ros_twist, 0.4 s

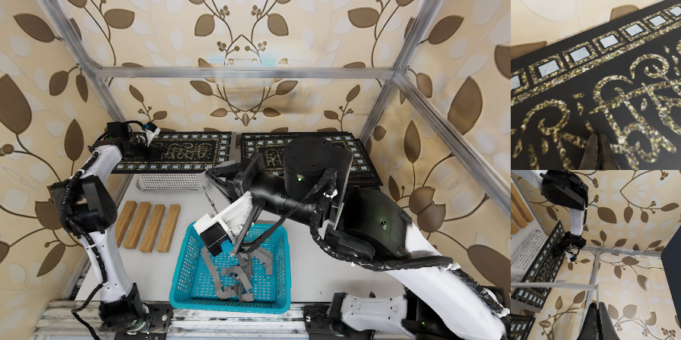R 171 18 509, 44 88 -17, 7 16 99, 1. L 578 358 155, 64 -37 -67, -49 -87 1, 0. Camera -56 -58 798, 64 1 -77, 1 -100 -1

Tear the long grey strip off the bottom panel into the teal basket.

right_twist: {linear: {x: -0.026, y: -0.023, z: -0.225}, angular: {x: -0.48, y: 0.24, z: 0.01}}
right_gripper: {position: 0.000}
left_twist: {linear: {x: 0.000, y: -0.001, z: -0.001}, angular: {x: 0.00, y: 0.00, z: 0.00}}
left_gripper: {position: 0.000}
